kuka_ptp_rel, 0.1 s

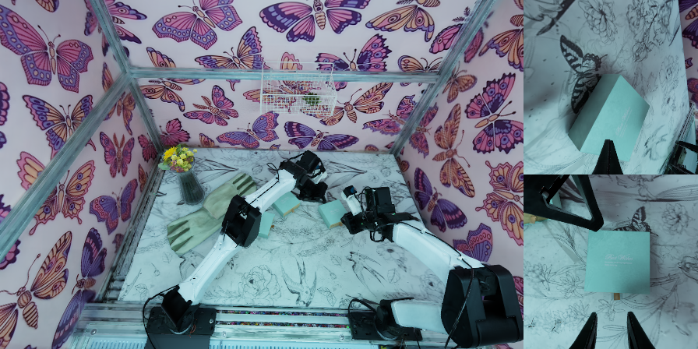R joints 7 76 42 -23 -9 -14, 317 -236 95, 51 22 -83, 40 -92 0, 30. L joints -40 157 151 -54 35 -24, 408 -171 68, -7 -68 -73, -41 -65 64, 0. Camera -120 68 861, 64 1 -77, 2 -100 1

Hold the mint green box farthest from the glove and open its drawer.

R: PTP_REL {A1 -0.18, A2 -0.16, A3 -0.04, A4 -0.07, A5 -0.07, A6 -0.22}
R: GRIP(30.2)
L: PTP_REL {A1 0.01, A2 0.60, A3 0.94, A4 -0.93, A5 0.03, A6 0.30}
